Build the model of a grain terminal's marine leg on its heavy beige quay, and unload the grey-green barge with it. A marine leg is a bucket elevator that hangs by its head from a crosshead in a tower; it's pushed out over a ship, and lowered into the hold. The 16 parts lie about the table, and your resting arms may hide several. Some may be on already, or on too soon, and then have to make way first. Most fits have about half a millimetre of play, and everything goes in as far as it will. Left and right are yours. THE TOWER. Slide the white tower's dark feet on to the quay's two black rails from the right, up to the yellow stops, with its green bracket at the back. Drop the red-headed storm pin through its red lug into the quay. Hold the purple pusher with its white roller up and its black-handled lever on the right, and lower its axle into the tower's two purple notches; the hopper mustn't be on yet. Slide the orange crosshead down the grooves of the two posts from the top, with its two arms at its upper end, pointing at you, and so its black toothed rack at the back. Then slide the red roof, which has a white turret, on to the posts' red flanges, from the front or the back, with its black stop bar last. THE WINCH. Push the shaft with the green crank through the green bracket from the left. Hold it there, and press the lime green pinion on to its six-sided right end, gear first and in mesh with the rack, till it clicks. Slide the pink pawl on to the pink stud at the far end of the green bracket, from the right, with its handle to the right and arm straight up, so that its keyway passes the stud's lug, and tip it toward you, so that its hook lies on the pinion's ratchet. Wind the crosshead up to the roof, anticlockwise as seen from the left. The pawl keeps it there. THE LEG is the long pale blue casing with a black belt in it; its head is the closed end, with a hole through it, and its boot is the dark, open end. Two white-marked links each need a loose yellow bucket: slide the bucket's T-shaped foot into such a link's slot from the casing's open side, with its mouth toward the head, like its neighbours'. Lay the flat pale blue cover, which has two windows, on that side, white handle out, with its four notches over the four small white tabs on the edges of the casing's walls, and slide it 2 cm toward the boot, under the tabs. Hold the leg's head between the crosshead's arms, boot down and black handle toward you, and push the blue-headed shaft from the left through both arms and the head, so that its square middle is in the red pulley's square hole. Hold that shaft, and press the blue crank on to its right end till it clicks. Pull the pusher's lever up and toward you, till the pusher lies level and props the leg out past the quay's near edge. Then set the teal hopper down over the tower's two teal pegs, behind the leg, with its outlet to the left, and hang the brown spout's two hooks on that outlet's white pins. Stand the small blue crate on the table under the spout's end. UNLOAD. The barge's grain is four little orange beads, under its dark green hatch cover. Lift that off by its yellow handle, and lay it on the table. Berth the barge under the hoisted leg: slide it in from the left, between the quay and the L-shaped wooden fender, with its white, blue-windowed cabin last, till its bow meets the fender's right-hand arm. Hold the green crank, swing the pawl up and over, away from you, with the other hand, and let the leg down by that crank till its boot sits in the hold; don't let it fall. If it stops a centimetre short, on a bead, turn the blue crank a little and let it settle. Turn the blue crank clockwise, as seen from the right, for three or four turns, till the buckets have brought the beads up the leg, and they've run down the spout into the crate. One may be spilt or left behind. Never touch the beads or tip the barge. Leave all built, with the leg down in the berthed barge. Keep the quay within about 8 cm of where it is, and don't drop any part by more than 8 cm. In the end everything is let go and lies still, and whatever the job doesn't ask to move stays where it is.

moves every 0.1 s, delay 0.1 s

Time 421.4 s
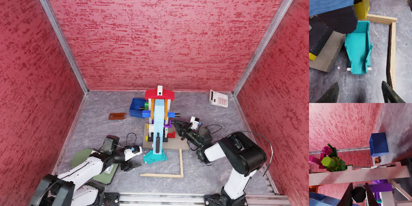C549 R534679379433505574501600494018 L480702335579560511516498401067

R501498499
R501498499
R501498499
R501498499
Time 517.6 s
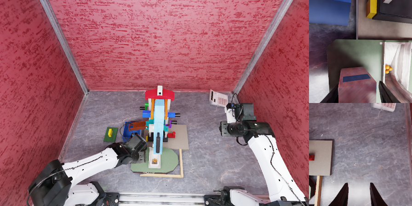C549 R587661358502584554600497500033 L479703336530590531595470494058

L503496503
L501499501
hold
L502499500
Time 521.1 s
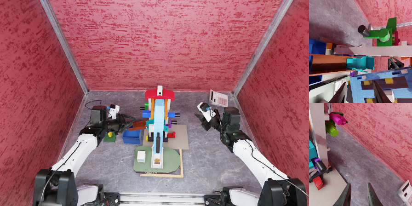C549 R555657377444531577567462563025 L471668370581534548538408501042

R467486512525476498500 L496490529501499471500
R468485511525476498500 L496498528500499471500
R470482509524478498500 L501508528503503477500
R473478509523479498500 L506513527507507482500
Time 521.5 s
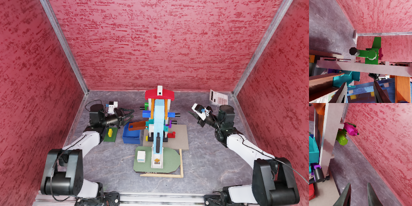C549 R549658381431521570554451568025 L471668379585514551515401502042

R475475508522481499500 L508515525510509487500
R474478509522480499500 L506505514509507491500
R472483509522479498500 L503491505509505495500
R472486509522479498500 L501483498509503497500
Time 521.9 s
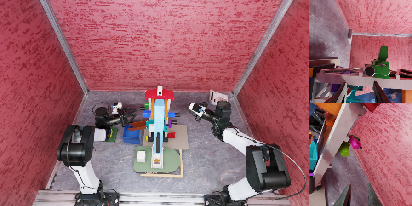C549 R542655385419509558540437566025 L473678389588500547499400501042

R475488507520481498500 L500488498506502498500
R479488504518483499500 L500495498
R485490500513488499500 L500499498
R487492500511490499500
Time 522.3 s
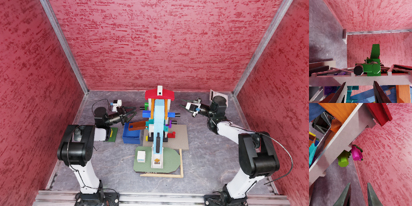C549 R537654388410503544528426561025 L474673389589494546497400493042

R488495501509491499500 L500503499
R487497504509491499500 L500504499
R487500504508491499500 L500504500
R488500503508491499500 L499504500
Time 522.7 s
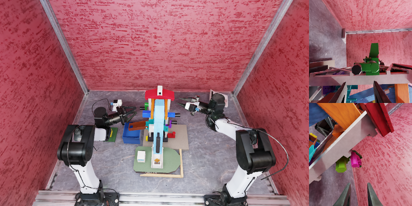C549 R534652389407500537523421556025 L474673389589494545497400493042

R488499503507492499500 L500504500
R491499502505494499500 L500504500
R493500501504496499500 L500504500
R495501500502497500500 L500503500
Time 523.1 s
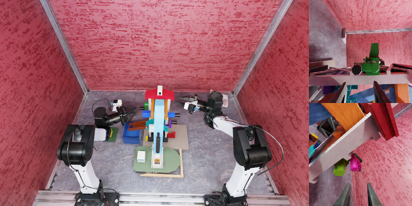C549 R532652390405499532519417553025 L474673389589494545497400493042

R496502501 L499502500
R496503501 L499502500
R496503501
R497503501
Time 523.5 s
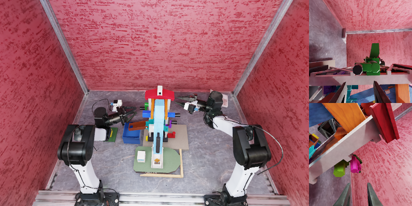C549 R532652390405498530518416552025 L474673389589494545497400493042

hold
hold
hold
hold
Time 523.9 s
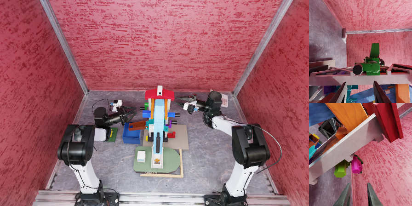C549 R531652390404498529518416552025 L474673389589494545497400493042

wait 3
L507502504
L513503508
L517502510499500500500
L518497512
